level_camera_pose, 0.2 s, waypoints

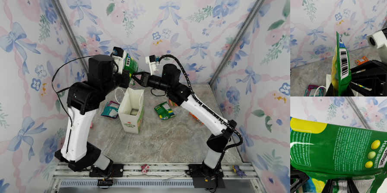R -53 412 461, -92 0 38, 29 66 69, 22. L -84 369 435, 31 36 88, 94 -1 -34, 18. Camera 887, 1 78 62, 100 -1 0
R487603365408500538529566569022 L479592359531536588594499466018

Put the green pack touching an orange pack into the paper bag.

R487603365408500538529566570020 L479592359532536588594499466033
